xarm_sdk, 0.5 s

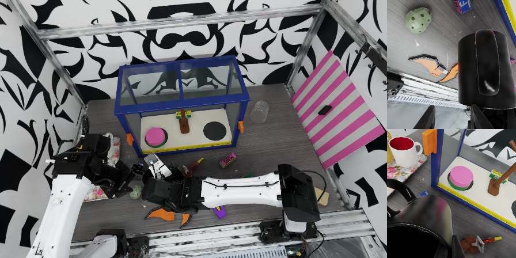R 214 127 193, 78 31 -55, 47 -86 19, 7. L 170 220 208, 9 -40 -91, 64 -67 36, 38. Camera -93 30 889, 56 -4 -83, -10 -99 -3
right.set_servo_cartesian([214.3, 127.1, 193.1, 160.6, -54.3, 44.9])
right.set_gripper_position(62)
left.set_servo_cartesian([170.0, 220.2, 208.5, 158.5, 11.3, 39.3])
left.set_gripper_position(337)

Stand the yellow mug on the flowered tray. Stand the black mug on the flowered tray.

right.set_servo_cartesian([214.3, 127.0, 193.0, 160.7, -54.3, 44.9])
right.set_gripper_position(0)
left.set_servo_cartesian([168.7, 212.3, 215.4, 155.3, 12.5, 39.0])
left.set_gripper_position(342)
